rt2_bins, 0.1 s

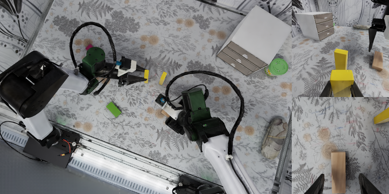R 239 -99 52, 12 35 -93, 96 -27 2, 58. L 332 56 78, 25 -95 -17, -97 -26 0, 29. Camera 159 -21 768, 14 6 -99, 35 -94 0

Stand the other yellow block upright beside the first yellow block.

0 128 128 125 127 129 128 96 128 128 127 128 128 128 210
